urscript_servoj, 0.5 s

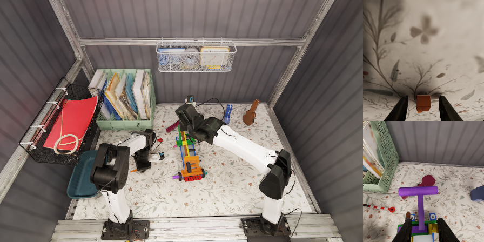R joints 49 111 108 -40 34 28, 411 21 272, 82 9 -57, 9 -100 -2, 32. L joints -12 108 65 -57 -13 56, 281 274 17, -12 25 -96, -93 -35 3, 39. Camera -107 67 894, 63 -1 -78, -2 -100 0
servoj([0.8494, 1.9343, 1.8832, -0.6973, 0.5984, 0.4896]) # right
rq_move(163) # right
servoj([-0.2182, 1.8770, 1.1397, -0.9998, -0.2325, 0.9775]) # left
rq_move(144) # left

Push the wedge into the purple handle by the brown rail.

servoj([-0.2181, 1.8770, 1.1387, -0.9977, -0.2326, 0.9797]) # left
rq_move(255) # left
